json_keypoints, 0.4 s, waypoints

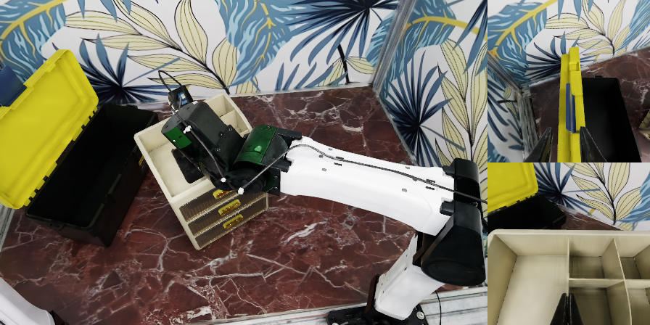R 300 33 293, 78 28 -55, 40 -91 10, 2. L 427 422 386, 76 -31 -57, -37 -93 2, 27. Camera -120 -7 774, 60 -8 -80, -13 -99 0
{"right": {"points": [206.0, -1.5, 359.1, 295.4, 42.7, 291.4, 304.3, 22.6, 293.7]}, "left": {"points": [335.6, 459.5, 455.0, 417.8, 400.0, 386.8, 435.3, 443.7, 386.0]}}

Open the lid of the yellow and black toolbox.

{"right": {"points": [204.7, 2.4, 335.6, 289.2, 60.2, 272.3, 299.1, 42.8, 272.9]}, "left": {"points": [336.1, 460.8, 454.1, 417.8, 400.2, 386.0, 435.7, 444.9, 384.8]}}
